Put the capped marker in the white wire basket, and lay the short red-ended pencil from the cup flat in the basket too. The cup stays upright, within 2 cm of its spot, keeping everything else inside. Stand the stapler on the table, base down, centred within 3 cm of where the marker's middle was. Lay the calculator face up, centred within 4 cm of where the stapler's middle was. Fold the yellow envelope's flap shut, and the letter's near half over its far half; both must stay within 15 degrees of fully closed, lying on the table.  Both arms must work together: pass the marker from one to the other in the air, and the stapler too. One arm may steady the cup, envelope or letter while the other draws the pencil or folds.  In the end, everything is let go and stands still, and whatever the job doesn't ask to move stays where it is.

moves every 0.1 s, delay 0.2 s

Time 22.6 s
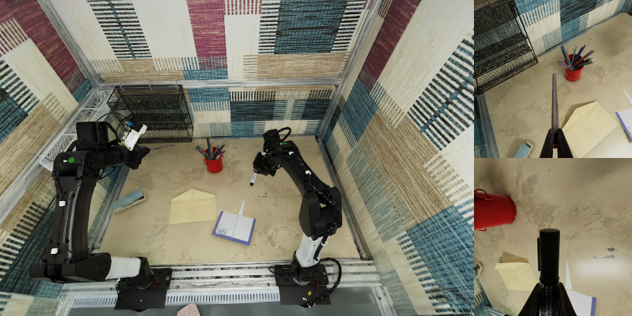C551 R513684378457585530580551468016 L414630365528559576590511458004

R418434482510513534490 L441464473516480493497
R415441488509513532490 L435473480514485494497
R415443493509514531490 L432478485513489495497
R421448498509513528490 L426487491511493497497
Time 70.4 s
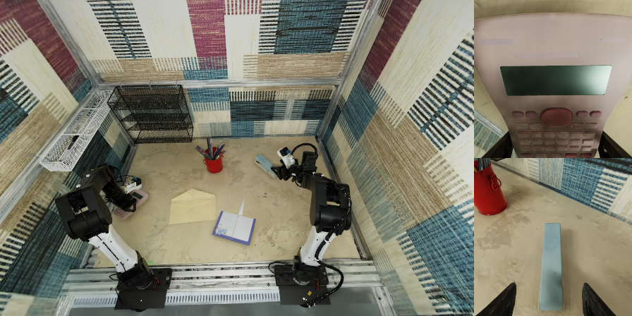C551 R545703401443547567576500565064 L365721355501600495588497453079

L499507509504503500490
L502503506503503500490
L503502504502502499490
L503502503
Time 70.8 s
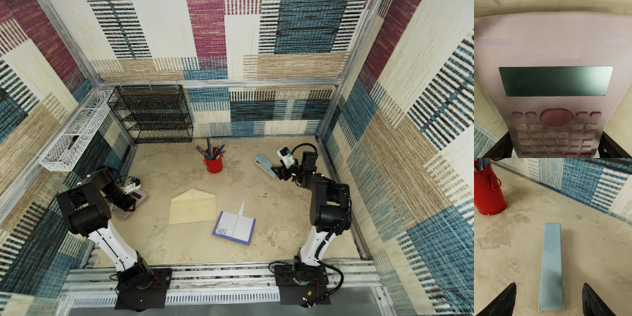C551 R545703401443547567576500565064 L362726358500600498588499453079

L503502503
L504502503501503499490
L504502503501503499490
L503502503501502499514
L503502503501502499514
L503502503501502499512
L504499503502502499500
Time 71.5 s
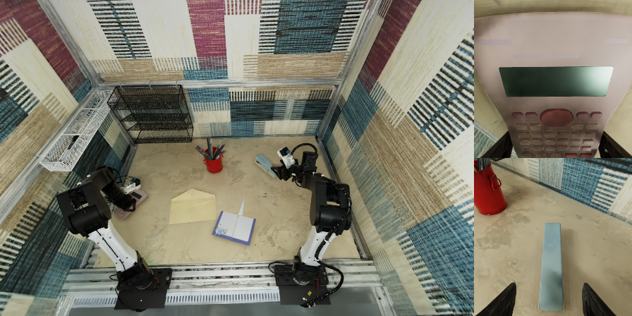C551 R545703401443547567576500565064 L362727358500600499588500453091

L502497503
L502497503
L502497503
L502497503
L502497502
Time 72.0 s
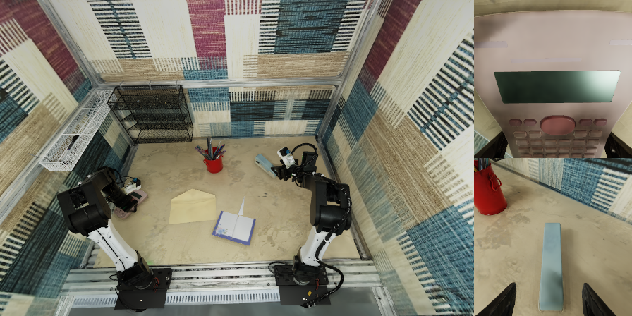C551 R545703401443547567576500565064 L362728358500600498588499452092

L502497502
L502497501
L501497501
L501497500
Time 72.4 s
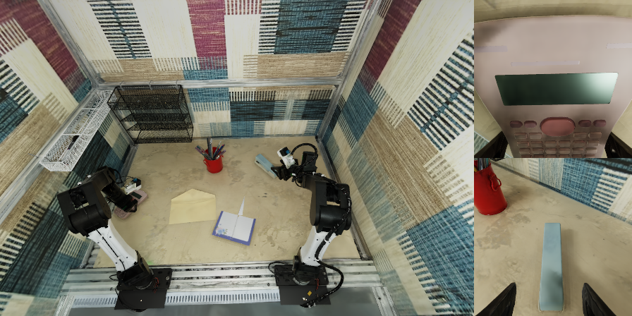C551 R545703401443547567576500565064 L362728359500600500587499451092

L500497500
L500497500
L500498499
L499498499
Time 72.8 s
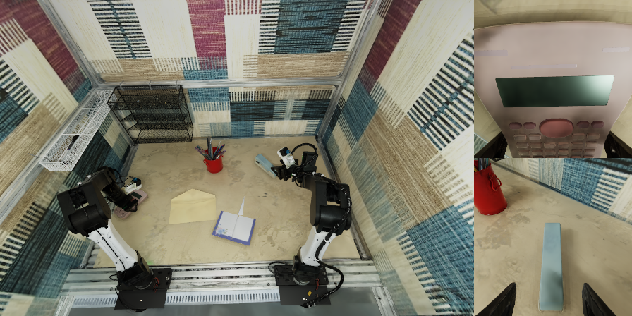C551 R545703401443547567576500565064 L362728359501600500587499451092

L499498499
L499498499
L499498499
L499498499
hold
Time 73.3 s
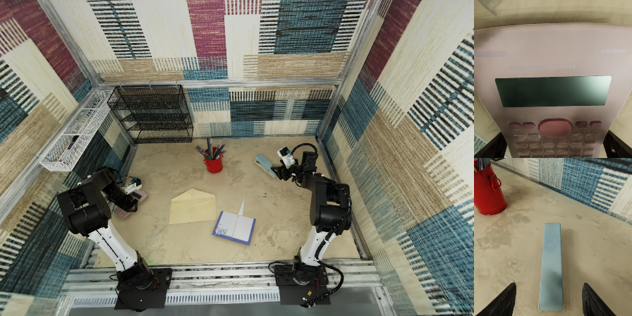C551 R545703401443547567576500565064 L362727359502600501587499451092

hold
hold
hold
hold
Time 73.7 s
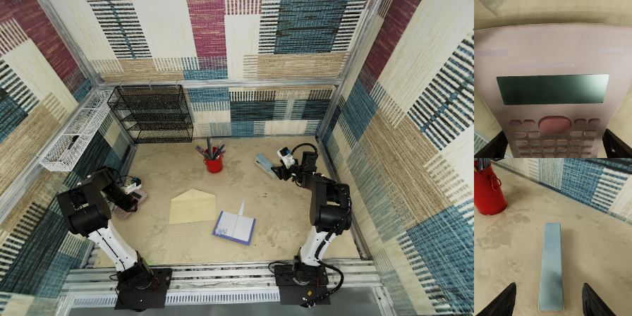C551 R545703401443547567576500565064 L362727359501600500587499451092

R488500497499497499495 L501488499499501500500
R476501493498495499495 L503475498499501499500
R450501486497490497485 L520462498506506494490
R429500480496485495487 L536454501514511490490
R419498475496483494481 L562464496521517483478
R419494475497484494487 L582481490523522477483
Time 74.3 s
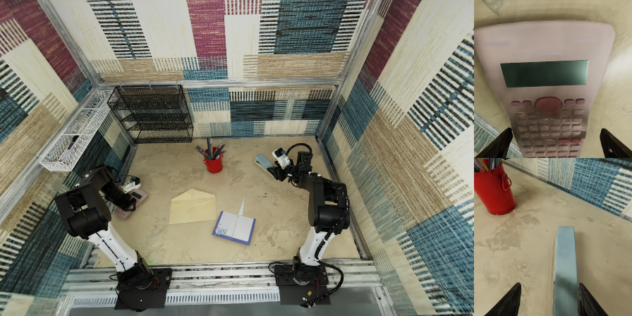C551 R536704399438549562571501571051 L364720357503600502587499450085

R423489478499485493481 L592495486524524473475
R424483483501485494487 L592497490526525472483
R423483486501486494482 L589493495530524473474
R422490487500486494488 L587488499532524473483
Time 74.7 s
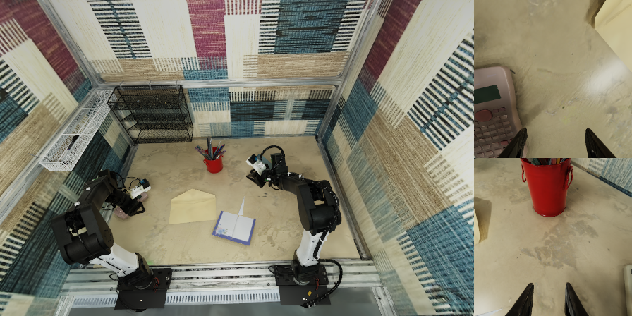C551 R507706389429556543553502585027 L388713349524596517575494434054

R422506488498488494481 L580495500530522475469
R422515489497489494487 L574502500527520477477
R425525494497491495500 L548512501518513483477
R425528499498493496500 L526515504511507489488
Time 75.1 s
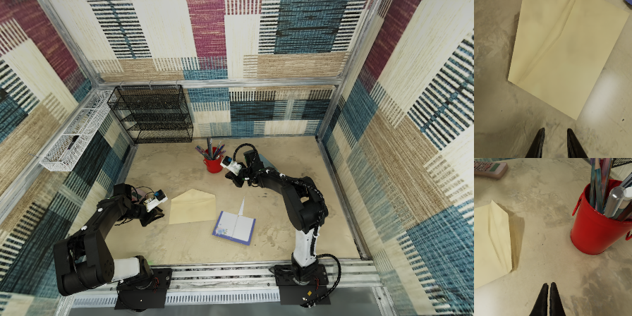C551 R479704384424558530535499594001 L415714343550581530556496417017

R434531504499496497500 L509506512508502493500
R442532506500497498500 L504501513506501495500
R458523507 L503498511504500496500
R469513508502500500500 L503498507503500496500
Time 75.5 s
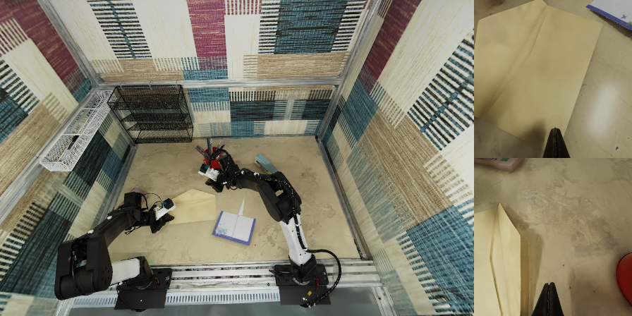C551 R456717382424562518524501597000 L423719340559574531548499412000

R482499508503501501500 L504499506502500495500
R487490509503502502500 L504499505502500495500
R491488508503502502500 L503500503501500496500
R492489507503501502500 L502500501
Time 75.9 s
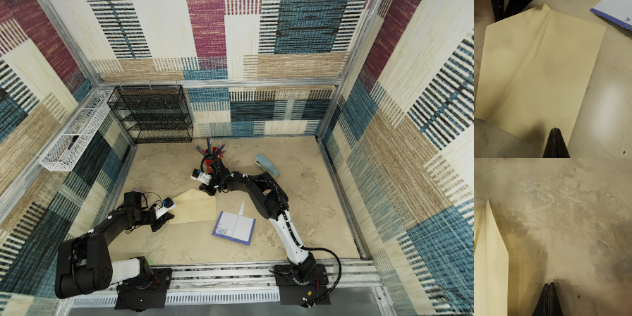C551 R448725382425564516522502597000 L423719342560573533548501412000

R493490506503501502500 L502499501
R493491505503501501500
R494492504
R495495502
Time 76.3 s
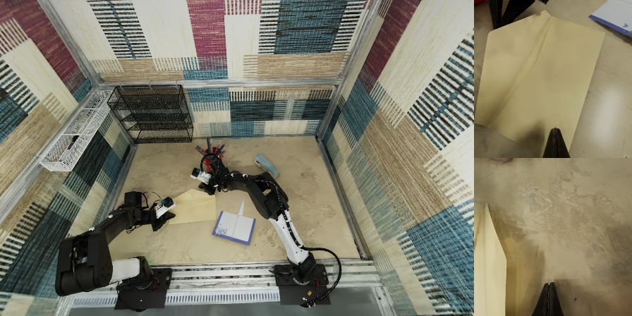C551 R447723383425564517523501597000 L424719343562571534548500412000

R498499500
hold
hold
hold
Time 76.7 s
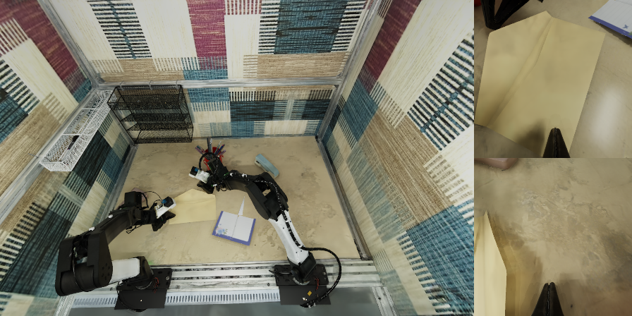C551 R446722384424563519523499597000 L424719343562570534548500412000

R497503498 L499507501501500501500
R493506496500500501500 L499514504
R489509492 L499519503
R486511489 L498519504
R488511489 L499515504503500501500
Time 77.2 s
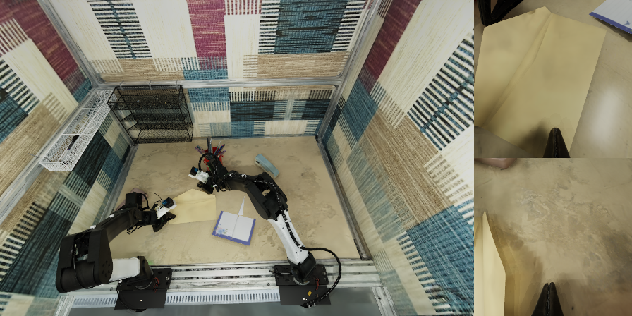C551 R445723383424563519524499597000 L424721342562571533548499412000

R491511489499500500500 L499513504503500501500
R497509494 L498508504
R499509493 L497508501
R501502488497500498500 L496508499499499504500
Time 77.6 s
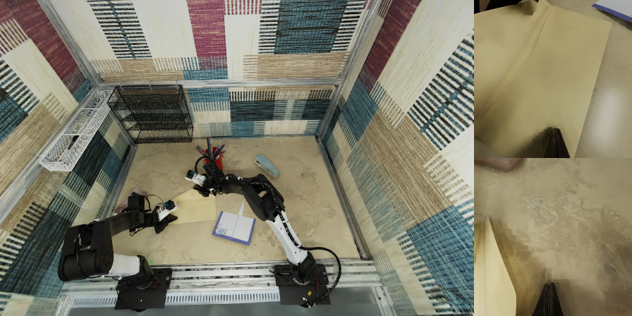C551 R441724381423561520524498597000 L425725343564569534548499412000

R502493484497500498500 L496508498498499504500
R503486478497499498500 L495508498498499504500
R503479473497498499500 L495508498498499504500
R503476467497498499500 L496508497498499504500
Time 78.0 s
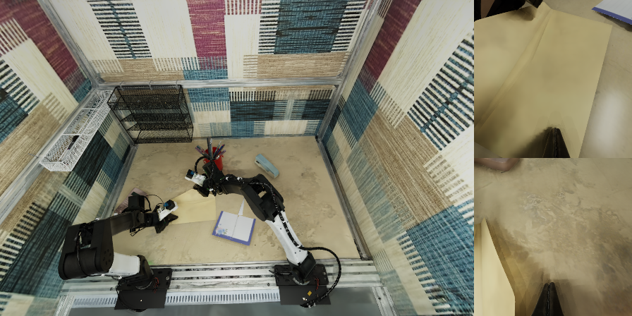C551 R441724382424562521526498597000 L425725343565568535547500412000

R502475466498498499500 L496508497498499504500
R504479468 L495508497498499504500
R506479473 L496508497497499504500
R508481477 L496508497497499504500
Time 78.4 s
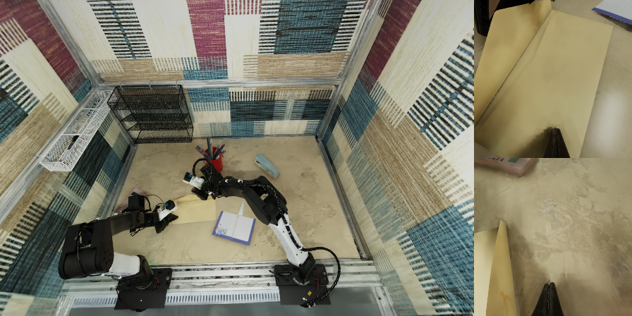C551 R440720374424563519524500597000 L425725344565567535547500412000

R507480478501501502500 L495508497497499504500
R506485475502501503500 L493496493495500504514
R505488473502501504500 L490484488493501503509
R503492476503501504500 L480465495494501503528
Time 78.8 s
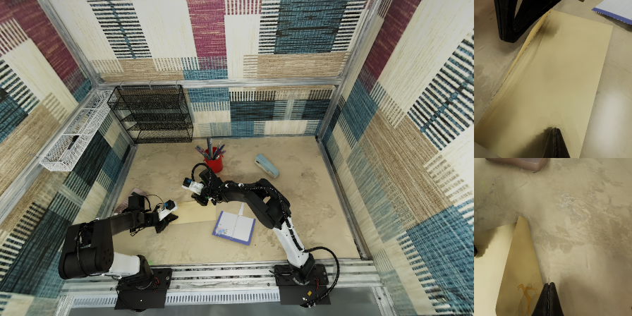C551 R441720366426565517523501597000 L426725343565567535547500412001

R502494480503501504500 L471448505498501503521
R501495487504501504500 L474449512502501502521
R501495490504501504500 L482460508503502502509
R501496494503501504500 L494478497500503500505
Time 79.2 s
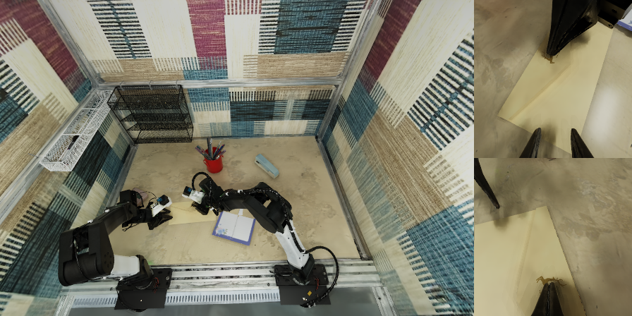C551 R442724357426565516523502597000 L418717346562571534550498413032

R502502494502500503500 L500487494
R504506494 L501489497
R505510494500500500500 L500489500
R505509494 L499488502503501500500
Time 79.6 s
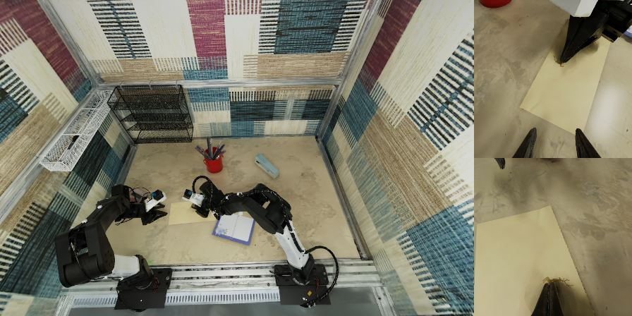C551 R442725356424562519524500597000 L415712346562572533549498413039

R505509494 L499488503504501500500
R505509494 L499489504504501500500
R506509495 L500492503503500500500
R510502494498499497500 L501495502
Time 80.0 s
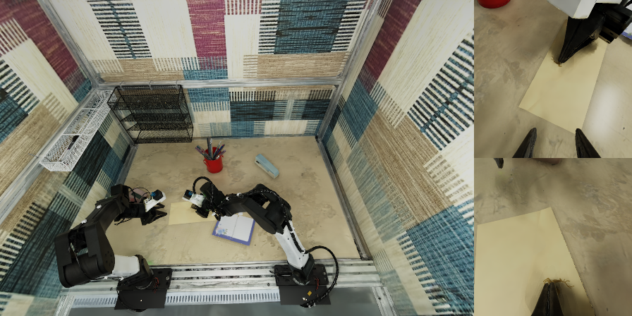C551 R442725356423561519524499597000 L415711346562572533548498412039

R514494493497499496500 L501497501
R522480493497499496500 L501498500
R529466494497499496500 L501499501
R526459497
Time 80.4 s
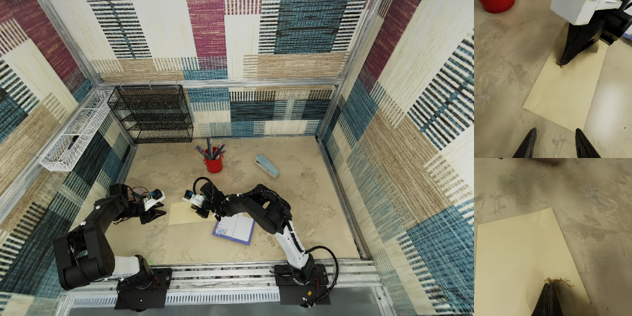C551 R442725355423561519524499597000 L415709346561572534548500412039

R518456503501499502500
R511468502
R508482499
R506489498
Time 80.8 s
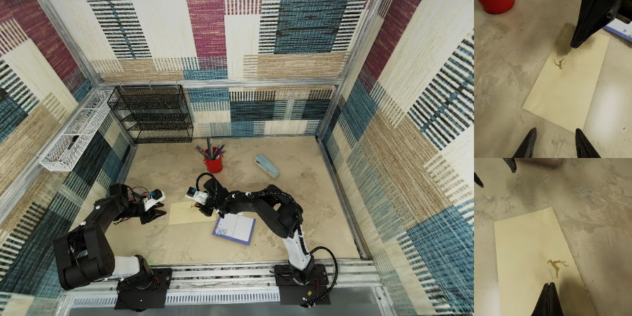C551 R448717354425563519524500597000 L415709346562571534548500412039

R506488499
R505487499
R504486499
R503486500
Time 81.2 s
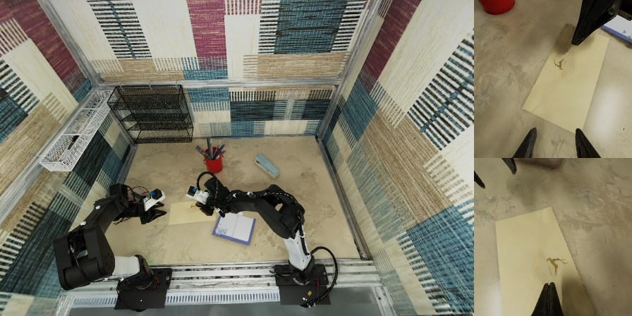C551 R449716354425564518524501597000 L415709346562571534548500412039

R501487501
R501493501
hold
hold
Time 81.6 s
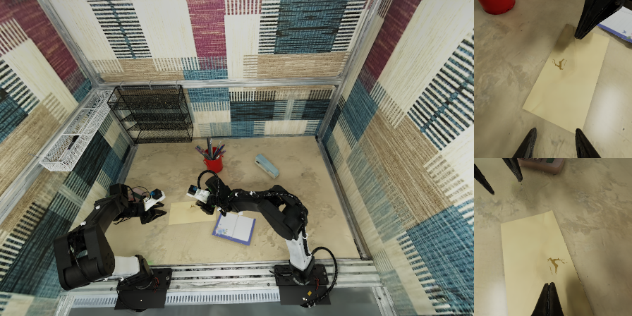C551 R449713354424562518523500597000 L415709346562571534548500412039

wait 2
R512501502500501500514
R524500503501500500506
R548498508501501500506 L507499501505506502505
R563492513502502502500 L514498502511512504505
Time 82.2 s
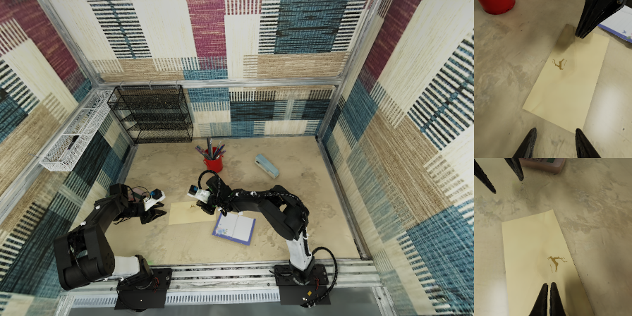C551 R452714354424563517523501597005 L415709346562571534548500412039

R573490514503502503500 L528497501519523507512
R575492513503501502500 L540496499526531509509
R574495509502499502511 L549498495529536510513
R574498506501498501511 L550500493531537510508
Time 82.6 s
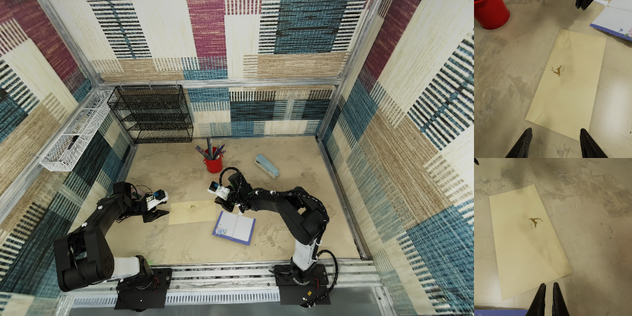C551 R475713358426563522529501596007 L420707348563570533536512407050

R574499506500498501506 L549500492532537509513
R574499505501498501500 L548499492533537509509
R564508505501498501500 L548499489534536508505
R555519503500498501500 L548499487535536507500
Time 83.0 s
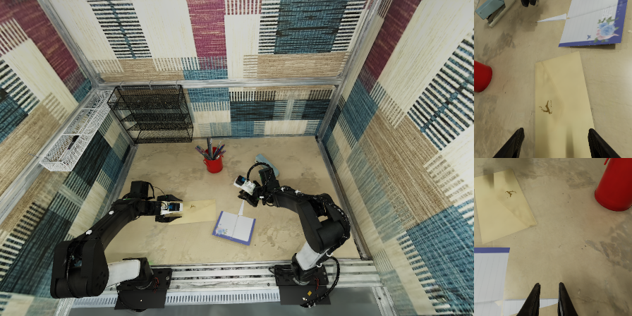C551 R502711365427562529536499593017 L437706345570566527496541409067

R530527497498497501500 L547500485536534506500
R510533492495496501500 L547500485537533505500
R497527490495496501500 L542511483532527504500
R495515495497497501500 L538522482527521503500
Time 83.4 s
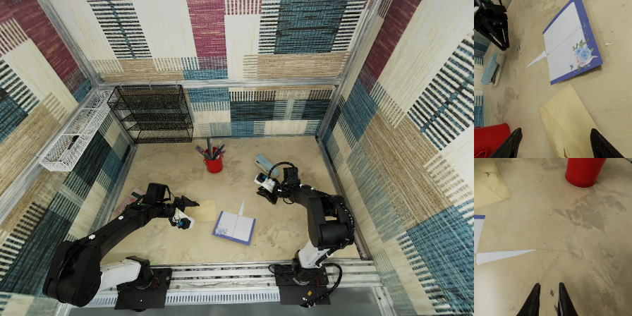C551 R521714369428561534540496591017 L454704338578561517462566435069

R495506499 L522530485516512503500
R495505499 L510532489508504503500
R495505498 L501522499505499503500
R495505498498498502500 L499513504505498502500
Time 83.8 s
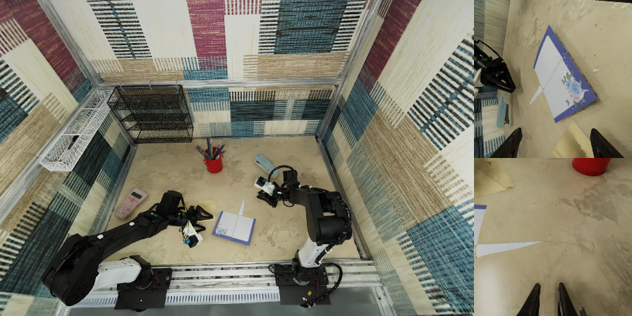C551 R521718367428562532539498592017 L466709329581558509449577461069

R496505498 L499508504503498502500
R497504498 L498508503502498503500
R498501499 L497509501501498503500
L497510501501498503500
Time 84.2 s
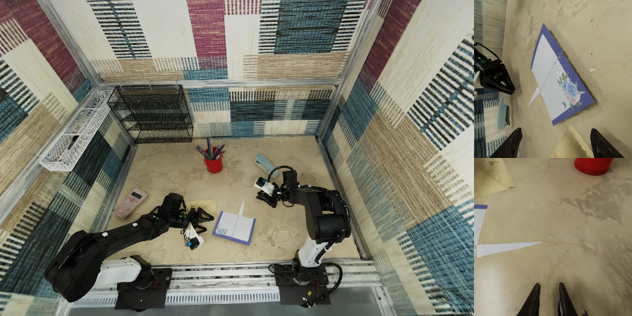C551 R520720367427561530538500593017 L467711330581557510449578464069

L497509500500498503500
L498508499
L499504500
hold
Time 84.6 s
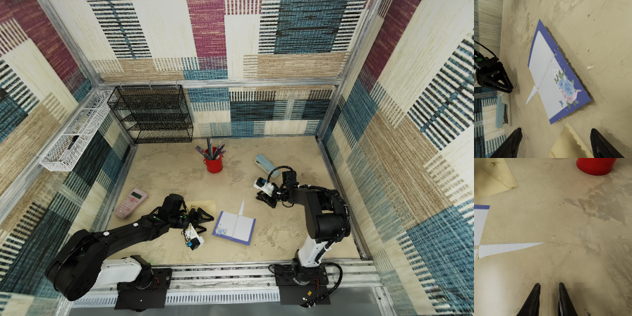C551 R520720367426561529537501593017 L466713330580559512448577464069

hold
hold
hold
R499506503501500499500 L503503500501499499500
